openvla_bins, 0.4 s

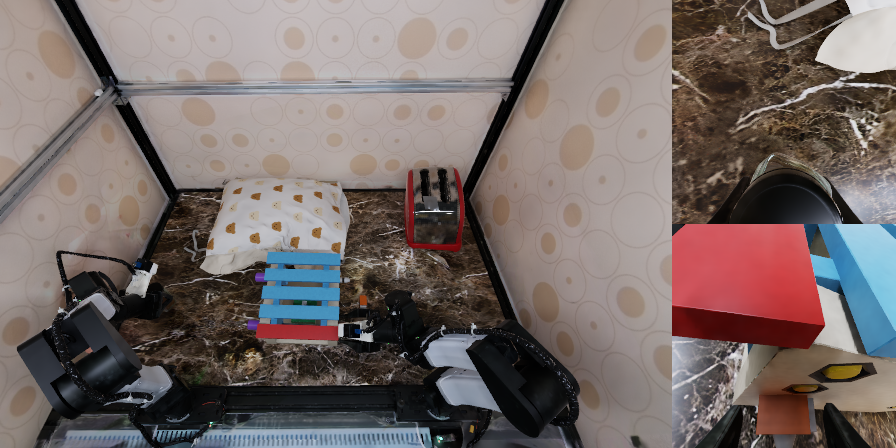R 22 277 824, -85 12 51, 3 -96 28, 59. L -491 206 869, 14 3 99, 98 11 -15, 47. Camera 866, 0 -64 -76

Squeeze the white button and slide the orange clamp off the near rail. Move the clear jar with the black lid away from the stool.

128 128 128 128 128 128 162 96 124 133 128 107 104 110
